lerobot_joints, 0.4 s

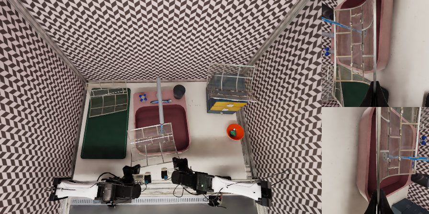R joints 80 63 49 -42 30 -34, 132 -46 176, 57 39 -73, 75 11 65, 2. L joints -93 38 43 -67 -38 8, 99 154 182, 59 -39 -71, -79 -12 -60, 2. Camera 89 27 1150, 35 0 -94, -1 -100 0
{"right_j1.pos": 80.1, "right_j2.pos": 63.2, "right_j3.pos": 49.3, "right_j4.pos": -42.0, "right_j5.pos": 29.9, "right_j6.pos": -34.5, "right_grip.pos": 2, "left_j1.pos": -93.2, "left_j2.pos": 38.0, "left_j3.pos": 42.6, "left_j4.pos": -67.3, "left_j5.pos": -38.2, "left_j6.pos": 8.2, "left_grip.pos": 2}

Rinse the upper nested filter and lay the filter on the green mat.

{"right_j1.pos": 79.2, "right_j2.pos": 50.6, "right_j3.pos": 43.7, "right_j4.pos": -50.7, "right_j5.pos": 32.1, "right_j6.pos": -30.0, "right_grip.pos": 0, "left_j1.pos": -82.2, "left_j2.pos": 46.7, "left_j3.pos": 42.8, "left_j4.pos": -47.5, "left_j5.pos": -29.6, "left_j6.pos": 27.3, "left_grip.pos": 0}
